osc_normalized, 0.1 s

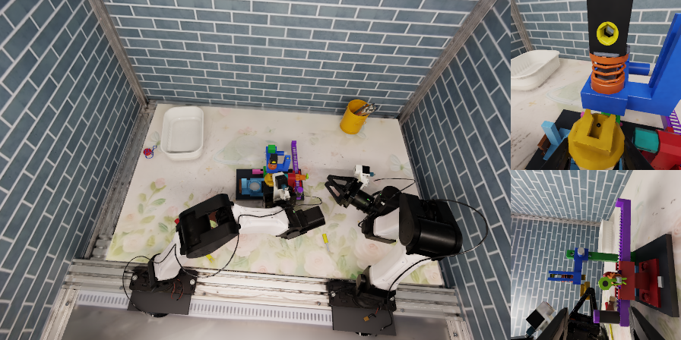R 328 -204 131, 55 84 -4, 9 -10 -99, 54. L 306 -9 129, 92 33 -20, 33 -94 -2, 45. Camera -107 35 911, 51 2 -86, 7 -100 2

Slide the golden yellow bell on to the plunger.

[0.000, 0.000, 0.000, 0.000, 0.000, 0.000, -0.20, 0.011, -0.002, -0.001, 0.000, 0.000, 0.000, 0.25]
